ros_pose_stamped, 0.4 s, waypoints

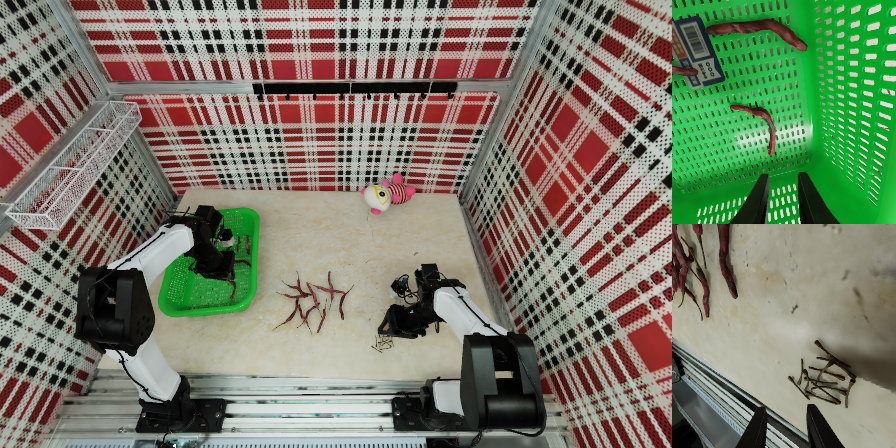R 184 -204 61, -2 57 -82, 4 -82 -57, 26. L 339 247 89, 5 -16 -99, -6 -99 15, 19. Camera -127 -70 878, 64 0 -77, 0 -100 0
right_pose: {position: {x: 0.1841, y: -0.2037, z: 0.0609}, orientation: {x: -0.953, y: -0.023, z: 0.005, w: 0.301}}
right_gripper: {position: 0.0262}
left_pose: {position: {x: 0.3390, y: 0.2474, z: 0.0885}, orientation: {x: 0.996, y: -0.027, z: 0.027, w: 0.077}}
left_gripper: {position: 0.0195}

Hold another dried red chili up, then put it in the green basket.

right_pose: {position: {x: 0.2456, y: -0.1778, z: 0.1113}, orientation: {x: -0.935, y: 0.041, z: -0.022, w: 0.350}}
right_gripper: {position: 0.0265}
left_pose: {position: {x: 0.2952, y: 0.1419, z: 0.1380}, orientation: {x: 0.993, y: -0.097, z: 0.028, w: 0.057}}
left_gripper: {position: 0.0200}
